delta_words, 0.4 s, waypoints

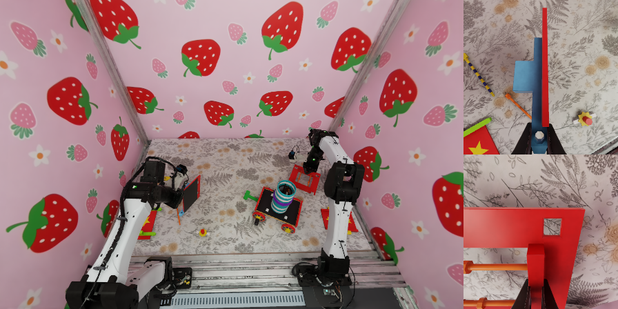R 408 793 596, 1 100 0, 47 0 88, 12. L -199 673 381, 25 86 45, 88 0 -48, 14. Camera 863, 1 74 67, 100 -1 0

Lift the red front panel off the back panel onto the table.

R left 10 down 23 away 13 tipaway 0 close 12 L right 0 tipaway 0 close 14
